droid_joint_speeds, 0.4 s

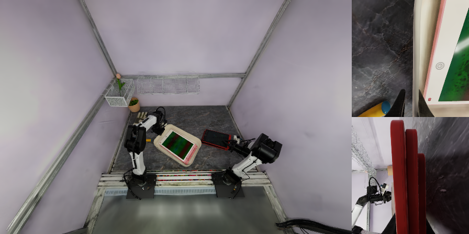R joints -47 107 38 -29 -76 -9, 274 -359 54, 68 69 -26, -16 -20 -97, 25. L joints -15 112 83 -60 3 19, 352 202 59, -2 -7 -100, -55 -83 7, 12. Camera -110 62 879, 63 -1 -78, -1 -100 0

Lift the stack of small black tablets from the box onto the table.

[0.24, -0.47, -0.08, 0.15, 0.68, 0.41, 0.34, -0.01, 0.00, 0.00, 0.00, 0.00, 0.00, 1.00]
